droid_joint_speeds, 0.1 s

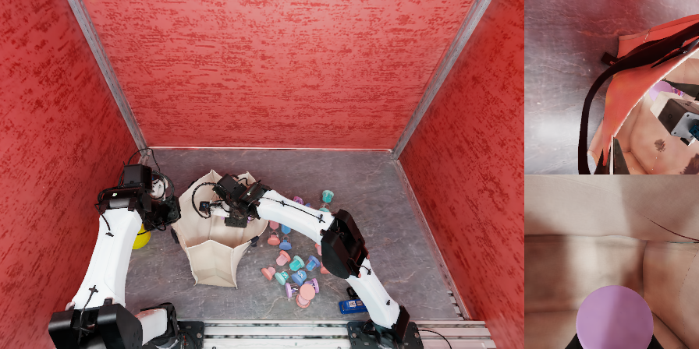R joints 54 134 121 -50 6 -36, 344 144 104, 35 29 -89, 94 -6 35, 35. L joints 9 71 67 -63 17 -11, 278 294 206, 41 -24 -88, 20 -92 34, 2. Camera -120 58 888, 63 -2 -77, 0 -100 2

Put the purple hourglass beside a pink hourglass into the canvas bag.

[-0.04, 0.11, 0.06, 0.06, 0.00, 0.08, 0.67, 0.00, 0.00, 0.00, 0.00, 0.00, 0.00, 1.00]
